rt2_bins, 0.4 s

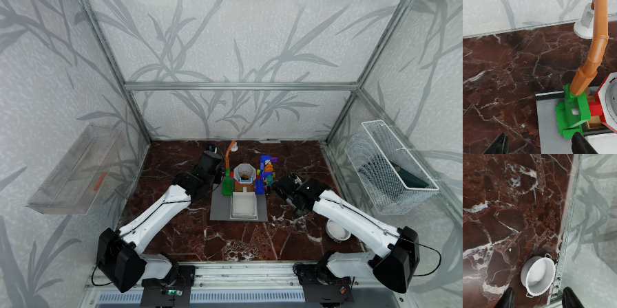R 228 -262 193, 42 -55 -73, 18 -73 66, 41. L 354 140 242, 77 -6 -64, -13 -99 -6, 51. Camera -111 61 894, 64 -1 -77, -1 -100 0

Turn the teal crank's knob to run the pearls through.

0 135 170 128 135 90 138 142 128 103 129 121 113 140 113
